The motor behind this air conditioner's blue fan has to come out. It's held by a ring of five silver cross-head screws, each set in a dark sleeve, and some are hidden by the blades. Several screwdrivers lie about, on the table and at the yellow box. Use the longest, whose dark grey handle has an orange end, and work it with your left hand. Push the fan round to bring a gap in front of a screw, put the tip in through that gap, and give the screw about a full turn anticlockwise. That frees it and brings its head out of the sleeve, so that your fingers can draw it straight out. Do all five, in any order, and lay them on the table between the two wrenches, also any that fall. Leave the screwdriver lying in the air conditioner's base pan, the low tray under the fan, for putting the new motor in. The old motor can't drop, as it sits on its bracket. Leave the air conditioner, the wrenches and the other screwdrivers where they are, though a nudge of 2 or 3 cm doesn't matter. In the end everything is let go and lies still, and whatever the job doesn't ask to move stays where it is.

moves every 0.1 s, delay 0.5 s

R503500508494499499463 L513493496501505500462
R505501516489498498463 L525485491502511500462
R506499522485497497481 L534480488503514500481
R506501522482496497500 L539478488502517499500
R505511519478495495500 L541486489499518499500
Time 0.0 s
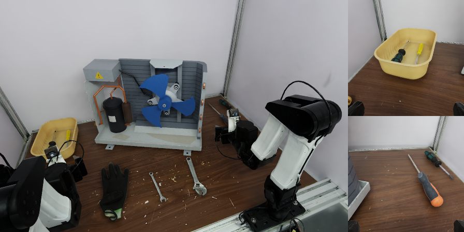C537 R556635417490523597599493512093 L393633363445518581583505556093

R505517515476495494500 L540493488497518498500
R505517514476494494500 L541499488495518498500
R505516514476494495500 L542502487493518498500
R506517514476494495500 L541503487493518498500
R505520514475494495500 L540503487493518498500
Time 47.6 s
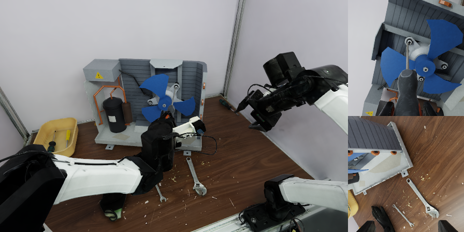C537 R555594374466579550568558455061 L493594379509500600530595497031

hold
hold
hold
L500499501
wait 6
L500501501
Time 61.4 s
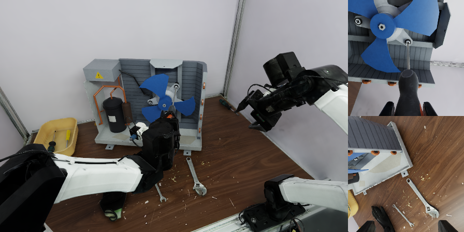C537 R555594374466579550568558455061 L494595380512501599485401503031

L495500485
L495501485
L495503486
L496504486
L497506487
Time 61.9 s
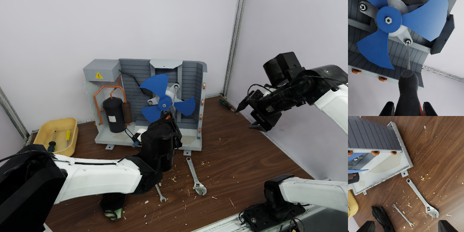C537 R555594374466579550568558455061 L494595379513500599467406504031

L497505488
L496506490
L495505490
L495505490
L496505491
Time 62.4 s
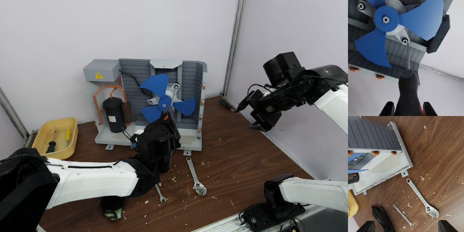C537 R555594374466579550568558455061 L493594377514499599465406504031

L497504493
L498504497
L498505498
L499504499
L500503500
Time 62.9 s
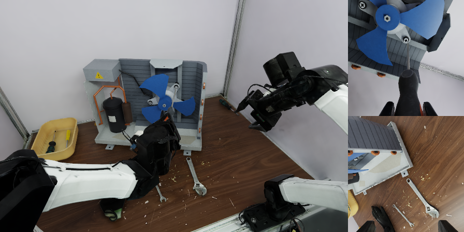C537 R555594374466579550568558455061 L493594376514499599465406504031

L500502500
hold
hold
hold
hold
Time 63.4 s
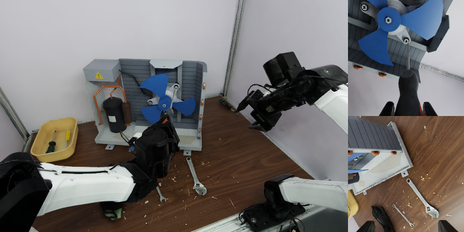C537 R555594374466579550568558455061 L492595375514499599466406504031

hold
hold
L500500500503501524490
L500500500505501547490
L500500500508500566490
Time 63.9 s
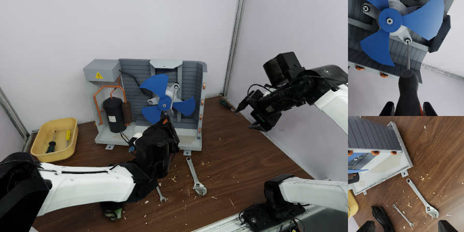C537 R555594374466579550568558455061 L492595375514500599467406505031

L500500501509500576490
L500501501509500581490
L501500501509500583490
L501499501509501584490
L501497501510501585490
L501495501510501585490
L501493501511501584490
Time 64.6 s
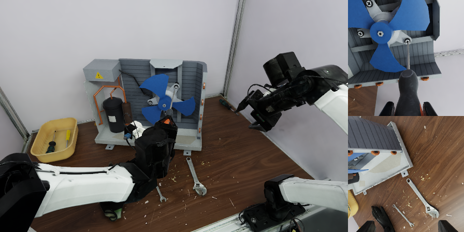C537 R555594374466579550568558455061 L491595374514501599526404497031

L501493502511501584490
L501491502511500584490
L501491502511500583490
L501491502511500583490
L511496504510500567490
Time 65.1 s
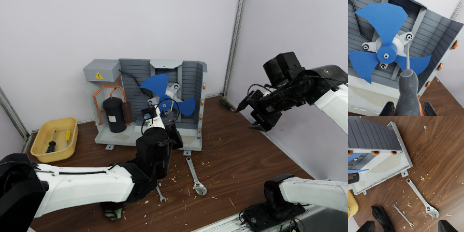C537 R555594374466579550568558455061 L491597374514505599596473488031

L520501505508499552490
L527509505507499539490
L527514506507499532490
L519516505508498528490
L513515505508498525490
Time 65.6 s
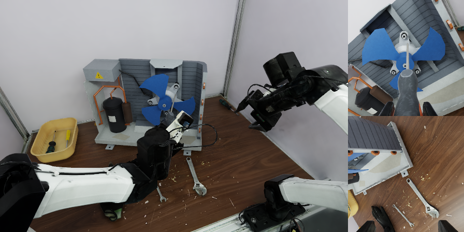C537 R555594374466579550568558455061 L491597374512505599571569488031

L509520504507499525490
L507527503506499526490
L501534502505499528490
L497540501503500529490
L492540501502500530490
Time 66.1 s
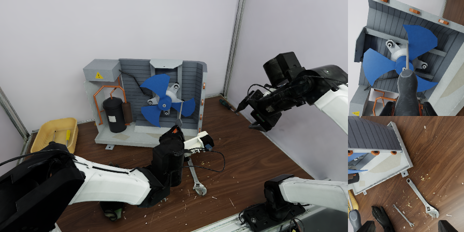C537 R555594374466579550568558455061 L499605374511505599526596492031

L489539502502500530490
L490535503502500531490
L490531503502500531490
L494517502500500523490
L497505502499500514490
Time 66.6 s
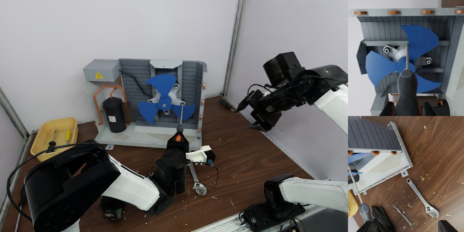C537 R555594374466579550568558455061 L501613374509500600494600501031

L500498502499500507490
L501494502499500504490
L502492502
L503490503
L503489504
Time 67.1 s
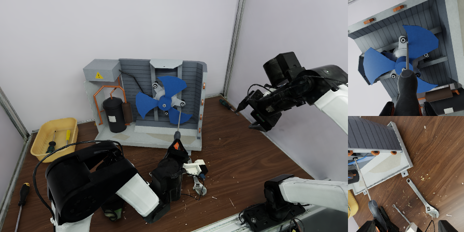C537 R555594374466579550568558455061 L498620374510499600462592505031

L504488504
L504489505501499497490
L503490506501499496490
L503490506501499496490
L502490507502499496490
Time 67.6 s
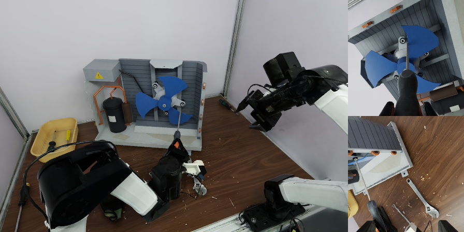C537 R555594374466579550568558455061 L498620374510501599456590504031

L502490507502499495490
L502490507502499495490
L503491507502500495490
L503492507502500495490
L503492507502500496490
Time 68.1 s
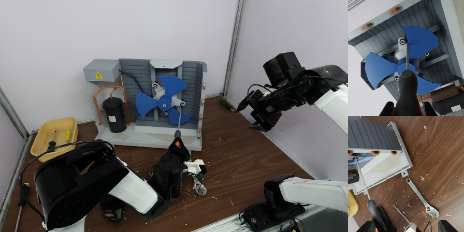C537 R555594374466579550568558455061 L499619375510502599454589502031

L502492507502499496490
L502493507502499496490
L501494507501499496490
L501494506501499496490
L501496505501499496490
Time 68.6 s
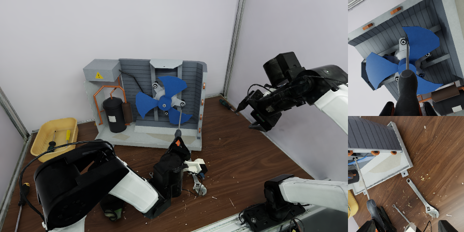C537 R555594374466579550568558455061 L499618375510502599454589503031

L501499503
L500502502
L500503501
L500503501
L501502500
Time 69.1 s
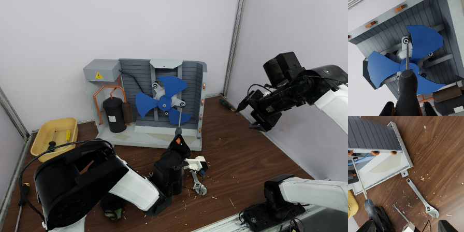C537 R555594374466579550568558455061 L499616376509501600456590503031

hold
hold
hold
hold
hold
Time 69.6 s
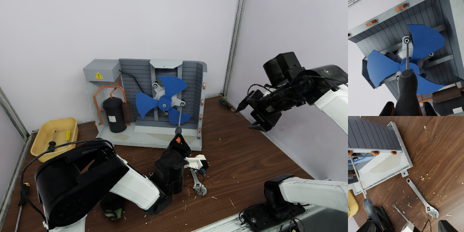C537 R555594374466579550568558455061 L499617377509501600458591503031

L501499500
L501499501
L501500502
L500500502
L500500502
L499500503
L499500503
L499500503
L499501503
L500501503
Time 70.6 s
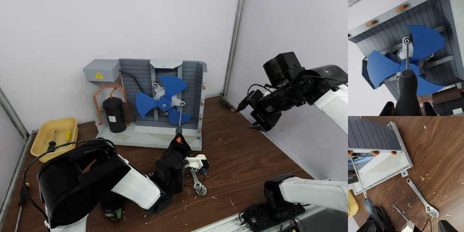C537 R555594374466579550568558455061 L500617377509500600458591503031

L500501503
L500501503
L500501502
L500502502
L500502502
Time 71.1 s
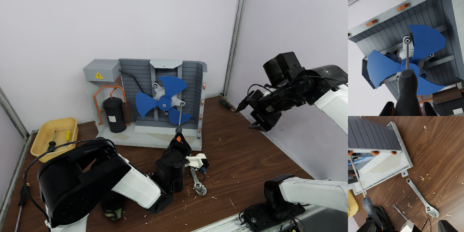C537 R555594374466579550568558455061 L500616378509500600459591504031

L500502502
L500501502
L501501502
L501501501
hold
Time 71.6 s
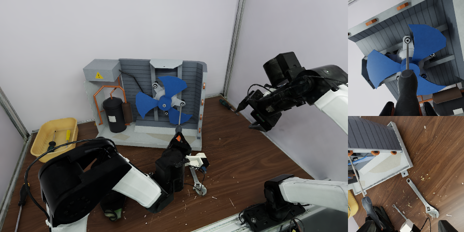C537 R555594374466579550568558455061 L500616378508500600459591504031

L500502500
L500502501
L500502501
L500502501
hold
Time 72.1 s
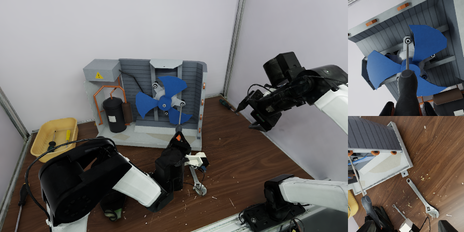C537 R555594374466579550568558455061 L500616379509500600459591504031

hold
hold
hold
hold
L500500501
hold
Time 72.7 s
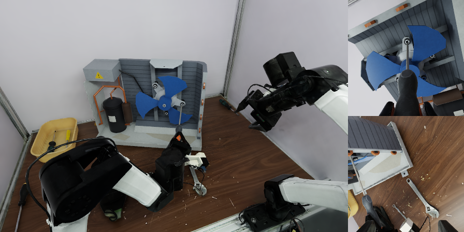C537 R555594374466579550568558455061 L500616379509500600458591504031

hold
hold
hold
hold
L500499501
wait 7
L500500501
hold
L500500502
L500500503
L500501503
L500501503
L500501503
L500501503
L500501503
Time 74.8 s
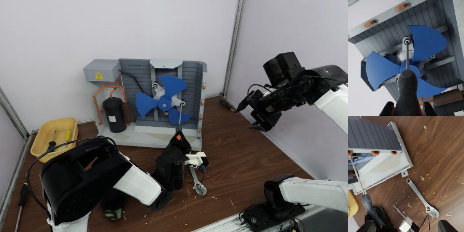C537 R555594374466579550568558455061 L500616380509500600458591504031

L500501503
L500501503
L500501503
L500501503
L501501503
L500501503
L500501503
L500501503
L500500503
L500501503497501478490
L500501504495501455490
L501501504493501436490
L501500504492501427490
L501500503491500422490
L501499503491500419490
L500498503491500418490
L499499502490500418490
L498499500490500418490
L498499500490501418490
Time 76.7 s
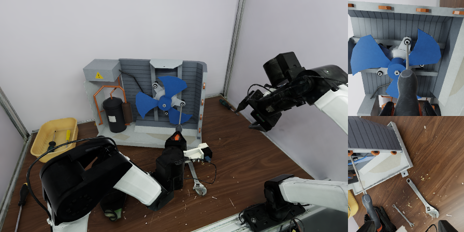C537 R555594374466579550568558455061 L500617380509501600514599498031

L498499499490501418490
L498499497490501418490
L498499497490501418490
L498499497490501418490
L497499497490501418490
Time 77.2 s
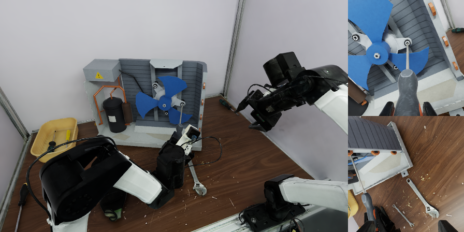C537 R555594374466579550568558455061 L500617381511502599590542489031

L497499497490502419490
L497499497491502419490
L497500497491502419490
L496500497491502418490
L496500497491502418490
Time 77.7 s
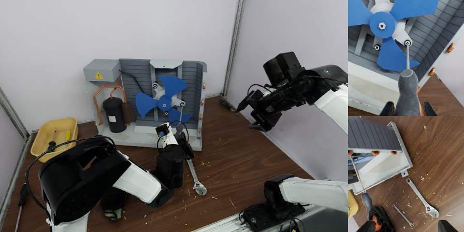C537 R555594374466579550568558455061 L501617381512502599589455490031

L497500495494502445490
L497500494497502472490
L497501489499502489490
L496501484500501496490
L497500485
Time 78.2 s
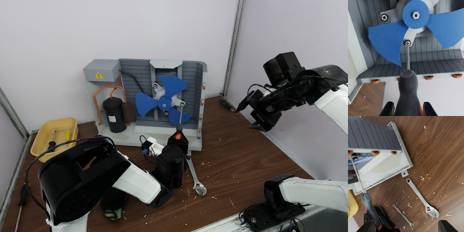C537 R555594374466579550568558455061 L501617381513501599511401500031

L495500484
L496499483
L495498483
L495495485
L494493487
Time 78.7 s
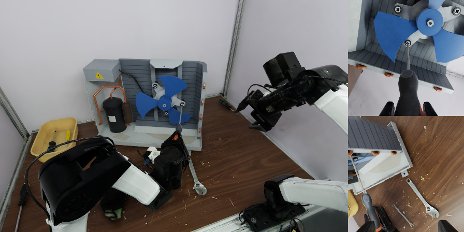C537 R555594374466579550568558455061 L500617380513500599468405504031

L493493489504499521490
L494493491507499544490
L494493492509499563490
L494493492510499573490
L494493493510499579490
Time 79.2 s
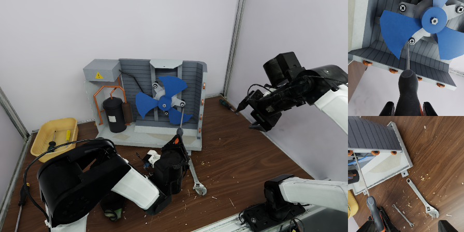C537 R555594374466579550568558455061 L501619377515501599469405506031

L494494493509499582490
L495495494509499583490
L495495494509499584490
L496494495510499584490
L496493495510499584490
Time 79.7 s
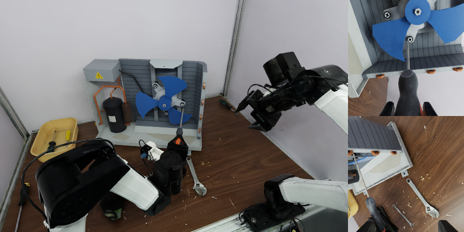C537 R555594374466579550568558455061 L500618377515502599523403498031

L497492496510499584490
L498491496510499584490
L498491496510499583490
L499491496510499583490
L499492497510499583490
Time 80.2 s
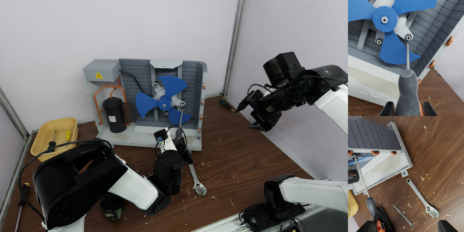C537 R555594374466579550568558455061 L500619377513504599593465489031

L499492497510499583490
L499493497508499560490
L499494498506499537490
L499494498504499518490
L500495498503499508490
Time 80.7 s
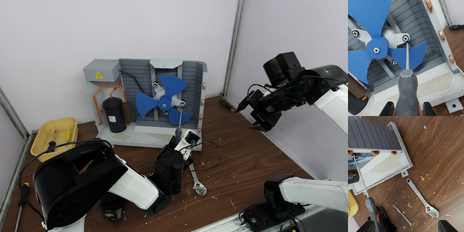C537 R555594374466579550568558455061 L499618377511504599579560489031

L500494498502499503490
L499494498
L499494498
L499495497
L499495497
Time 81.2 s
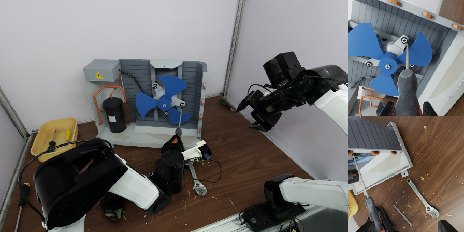C537 R555594374466579550568558455061 L499618377510504599531595493031

L499495497
L500496498
L499496498
L499497499
L499498499
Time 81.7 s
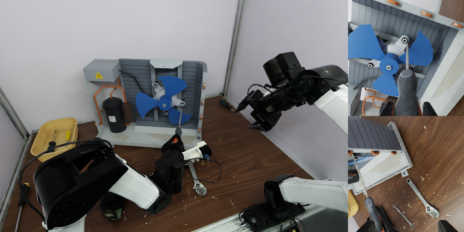C537 R555594374466579550568558455061 L499618377510503599528596494031

hold
hold
L500499500
hold
L500499501
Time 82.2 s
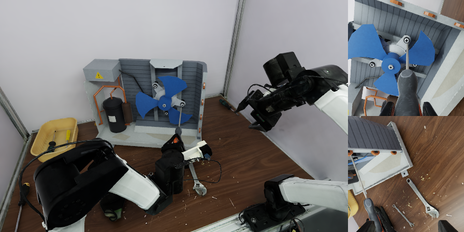C537 R555594374466579550568558455061 L499617377509502600529596495031

L500499502
L501499502
L501499503
L501499504
L501499504
L501499505
L501499505
L501499505
L502499505
L503499505
L503500505
L501502504
L500505503
L500507502
L501507502
L501506502
L501506502
L501506502
L500506501
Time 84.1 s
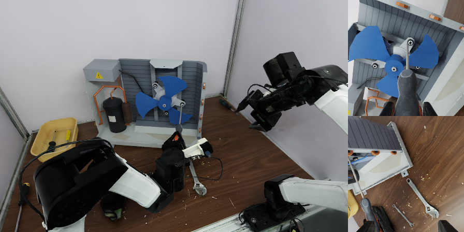C537 R555594374466579550568558455061 L500615378509501600531595497031

L500504501
hold
hold
hold
hold
hold
